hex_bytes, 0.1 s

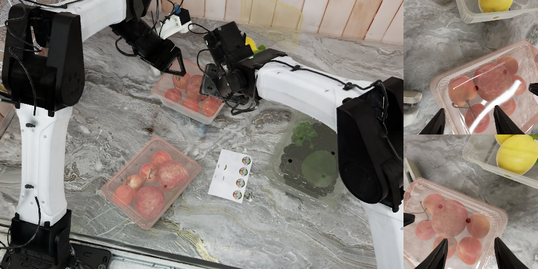R 45 640 544, -17 81 56, 96 26 -9, 59. L -64 641 608, 53 84 5, 59 -33 -73, 56. Camera 720, 0 84 54, 100 -1 0

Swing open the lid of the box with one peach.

8008008008087F88055FA80080080080080080065A
